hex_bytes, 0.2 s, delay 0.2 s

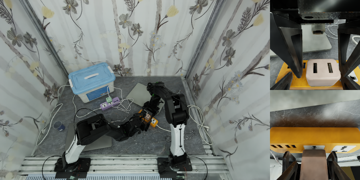R 93 822 428, -31 86 -40, 78 -1 -63, 59. L 78 845 421, 60 36 72, 77 0 -64, 83. Camera 887, 0 78 63, 100 0 0

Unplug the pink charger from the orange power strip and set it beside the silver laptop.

8008008008098037FCCBD8008008008008008001D4
